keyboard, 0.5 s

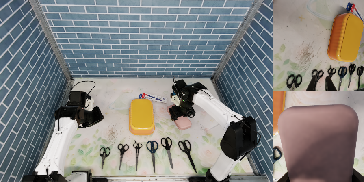R 251 743 432, -1 100 4, 95 0 32, 70. L -171 695 394, 38 83 41, 85 -49 19, 12. Camera 887, 1 77 64, 100 -2 0

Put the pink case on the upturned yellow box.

R> a8 r1 w2 q3 x6 L> x2
